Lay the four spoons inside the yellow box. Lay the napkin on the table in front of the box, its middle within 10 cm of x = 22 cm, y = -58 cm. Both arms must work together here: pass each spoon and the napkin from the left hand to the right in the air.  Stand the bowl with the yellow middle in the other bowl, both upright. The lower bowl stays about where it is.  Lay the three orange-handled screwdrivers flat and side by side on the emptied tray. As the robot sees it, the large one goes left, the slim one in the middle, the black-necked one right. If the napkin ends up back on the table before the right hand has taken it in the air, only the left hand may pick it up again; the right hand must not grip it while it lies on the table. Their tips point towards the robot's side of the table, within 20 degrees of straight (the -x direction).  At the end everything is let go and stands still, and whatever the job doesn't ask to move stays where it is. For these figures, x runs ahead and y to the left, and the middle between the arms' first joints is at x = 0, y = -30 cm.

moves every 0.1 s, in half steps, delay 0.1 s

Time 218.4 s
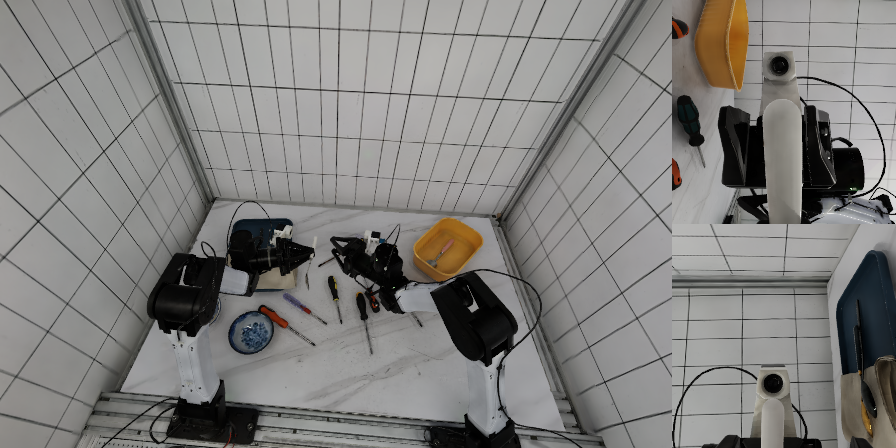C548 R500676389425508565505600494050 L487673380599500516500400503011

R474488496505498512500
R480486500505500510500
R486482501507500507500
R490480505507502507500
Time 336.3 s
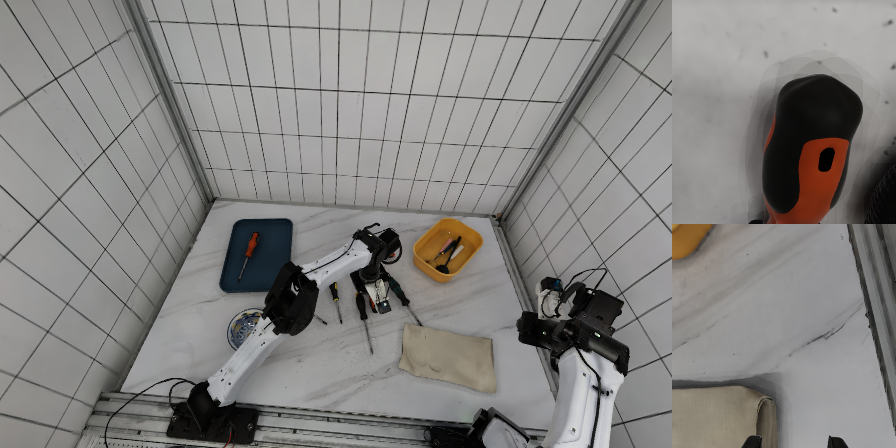C548 R616673326514583554596501473030 L531713370512599501406512467018

L502480504504498498490
L502466504504498496490
L505438506507494493490
L506412505509492489490
L493398511509478489490
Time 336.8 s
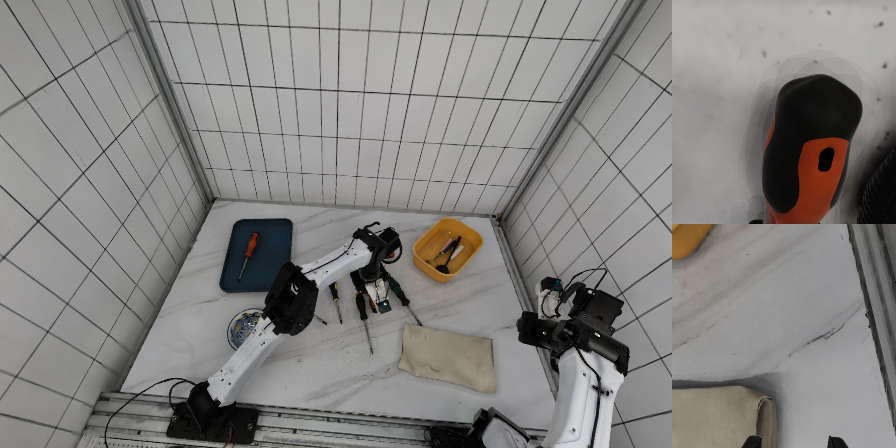C548 R616673326514583554596501473030 L530711370512599501406512467018

L479388514507466489490
L464394521505454492490
L454406522501446494490
L440430529498440496490
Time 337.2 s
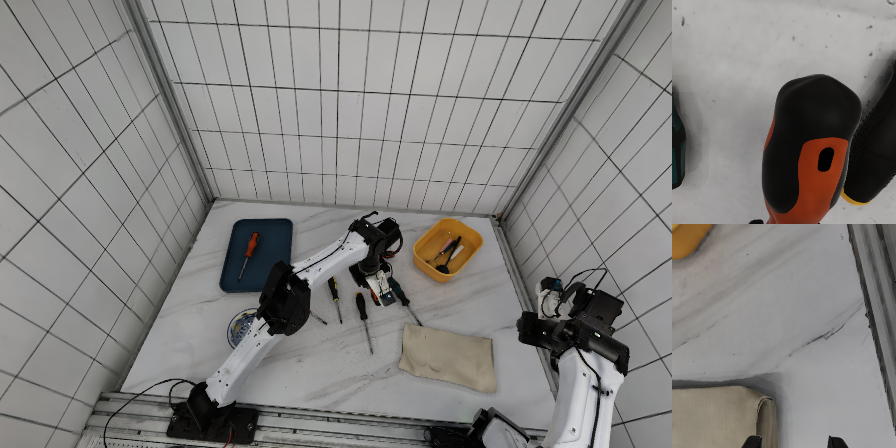C548 R616673326514583554596501473030 L529700370515599504412515455018

L433446534498436496490
L431458534498436498490
L432466530498436498490
L436470530498436498490
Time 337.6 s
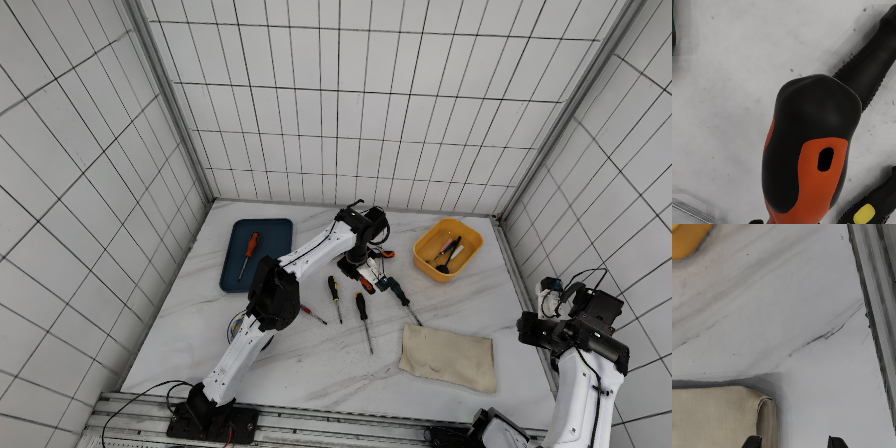C548 R616673326514583554596501473030 L519695375512599505428512431018

L436474528498436498490
L437474532500436498490
L435472532500438498490
L435470534502438496490
